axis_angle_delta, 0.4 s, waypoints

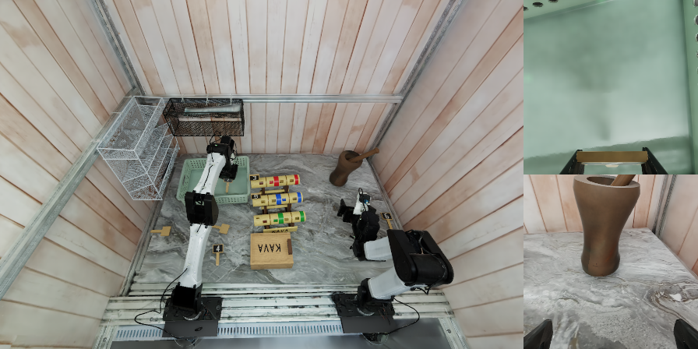R 366 -346 109, 96 -18 -23, -18 -98 1, 93. L 542 215 81, 22 1 -98, -16 -99 -4, 43. Camera -118 62 904, 63 -1 -77, -2 -100 0

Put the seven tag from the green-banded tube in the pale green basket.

right position: 0.0 0.0 0.0
left position: -0.8 0.2 -1.7; rotation: -0.43 0.89 -0.13 4.2; gripper: 3.2
